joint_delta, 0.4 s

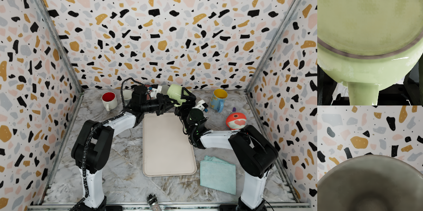R joints 34 111 56 61 25 96, 476 -63 242, 98 17 10, 7 16 -98, 94. L joints -24 112 75 25 50 -74, 432 -25 241, 27 -95 -13, -7 -16 99, 12. Camera -120 64 882, 64 -2 -77, -1 -100 1

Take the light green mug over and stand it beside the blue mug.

R495505502505496501501 L500500503498499500488
